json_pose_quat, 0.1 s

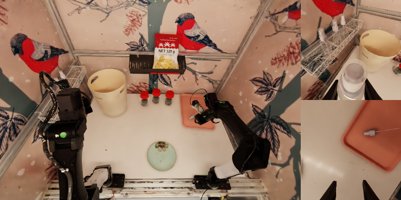R 326 -254 177, 28 12 -95, 50 -87 3, 40. L 215 389 467, 77 46 -44, 50 -86 -1, 36. Camera -153 78 916, 66 -1 -75, 1 -100 3
{"right": {"position": [0.326, -0.254, 0.177], "rotation": [0.024, -0.954, -0.256, -0.153], "gripper": 0.040}, "left": {"position": [0.215, 0.389, 0.467], "rotation": [0.143, -0.818, -0.219, -0.512], "gripper": 0.036}}

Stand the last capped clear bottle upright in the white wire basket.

{"right": {"rotation": [0.025, -0.954, -0.256, -0.153]}, "left": {"position": [0.198, 0.423, 0.480], "rotation": [0.187, -0.793, -0.270, -0.513], "gripper": 0.014}}
